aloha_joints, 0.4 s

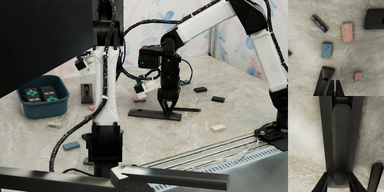R joints 48 115 82 -56 0 -3, 252 -30 28, 0 0 -100, 78 -63 0, 32. L joints -26 117 104 -71 0 -95, 372 120 109, 7 -4 -100, 93 -36 8, 0. Camera -829 658 639, 80 -44 -40, -48 -88 1
[-0.455, 2.045, 1.811, -1.243, -0.003, -1.665, 0.00, 0.834, 2.015, 1.439, -0.985, 0.004, -0.061, 0.36]

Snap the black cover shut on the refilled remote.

[-0.455, 2.045, 1.811, -1.243, -0.003, -1.665, 0.00, 0.831, 2.022, 1.449, -0.998, -0.001, -0.063, 0.11]
